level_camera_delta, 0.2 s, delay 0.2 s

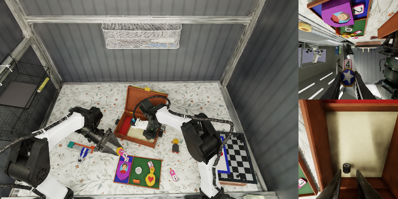R -4 848 447, -19 98 6, 31 0 95, 37. L -138 718 305, 80 46 -39, 42 3 91, 33. Camera 882, 0 77 63, 100 0 0

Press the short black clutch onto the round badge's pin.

R501514495499501499501 L500500500500500500467
